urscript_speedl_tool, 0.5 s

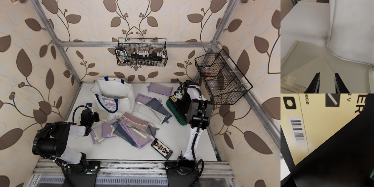R 324 825 523, 0 100 -4, 91 1 41, 92. L -365 841 487, -11 57 82, 99 -1 14, 25. Camera 896, -1 78 63, 100 1 0

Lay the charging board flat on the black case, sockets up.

speedl(in_tool([0.006, -0.032, -0.067, 0.00, 0.00, -0.03]), a=5) # right
rq_move(0) # right
speedl(in_tool([0.000, 0.000, 0.000, 0.00, 0.00, 0.00]), a=5) # left
rq_move(190) # left
